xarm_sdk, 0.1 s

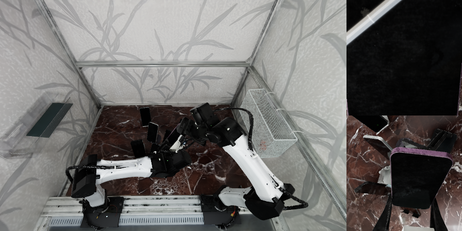R 238 -125 341, 49 39 -78, -21 -82 -54, 93. L 251 -53 213, 91 -6 -41, -29 -79 -54, 71. Camera -123 -57 890, 64 -1 -76, -1 -100 0
right.set_servo_cartesian([237.6, -124.6, 340.6, -145.4, -18.7, -27.0])
right.set_gripper_position(831)
left.set_servo_cartesian([250.6, -52.9, 212.7, -126.9, -47.1, -64.9])
left.set_gripper_position(638)

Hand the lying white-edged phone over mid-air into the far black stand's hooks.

right.set_servo_cartesian([238.6, -124.9, 342.2, -145.1, -18.9, -27.5])
right.set_gripper_position(842)
left.set_servo_cartesian([252.4, -51.2, 223.5, -124.9, -48.8, -65.4])
left.set_gripper_position(506)
